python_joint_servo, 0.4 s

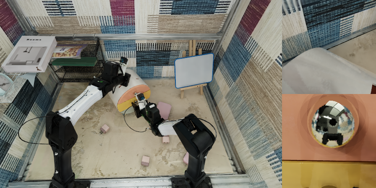R joints 33 105 46 48 2 0, 428 -34 139, 84 51 -21, 52 -86 0, 46. L joints -29 116 110 -22 -1 0, 530 15 269, 77 -43 -48, -48 -88 1, 21. Camera -112 -45 889, 63 -2 -78, -3 -100 0
right.servo_j([0.575, 1.841, 0.808, 0.840, 0.041, 0.002])
right.gripper.move(0.046)
left.servo_j([-0.513, 2.018, 1.927, -0.382, -0.010, 0.005])
left.gripper.move(0.021)

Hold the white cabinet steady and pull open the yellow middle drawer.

right.servo_j([0.576, 1.869, 0.830, 0.827, 0.055, 0.007])
right.gripper.move(0.043)
left.servo_j([-0.511, 2.015, 1.888, -0.419, -0.012, 0.009])
left.gripper.move(0.020)
